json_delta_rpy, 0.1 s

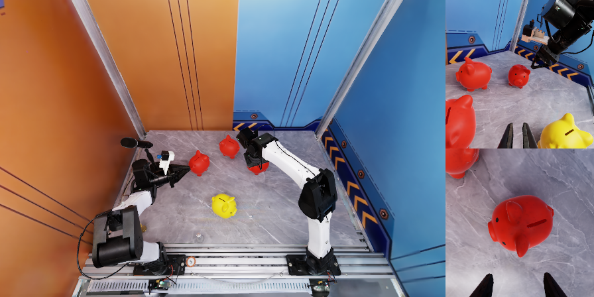R 408 -111 161, 43 -20 -88, 16 -94 29, 49. L 331 210 204, 45 -89 -8, -84 -45 29, 10. Camera -120 51 868, 65 0 -76, 0 -100 0

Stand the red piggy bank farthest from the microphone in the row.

{"right": {"position": {"x": 0.4, "y": -0.2, "z": 0.5}, "rotation": {"roll": -0.1, "pitch": -0.1, "yaw": 0.1}, "grip": 0.51}, "left": {"position": {"x": -1.3, "y": -1.9, "z": 2.9}, "rotation": {"roll": 0.2, "pitch": -2.0, "yaw": -1.1}}}
